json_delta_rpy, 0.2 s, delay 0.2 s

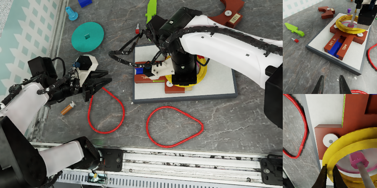R 250 8 82, -10 -4 -99, 99 1 -10, 11. L 256 259 109, 47 -75 -47, -85 -53 -1, 22. Camera -1 3 712, 31 21 -93, 7 -98 -20

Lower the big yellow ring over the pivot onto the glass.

{"right": {"position": {"x": -1.3, "y": -0.1, "z": 0.7}, "rotation": {"roll": -0.4, "pitch": -0.1, "yaw": -0.4}, "grip": 0.00}}
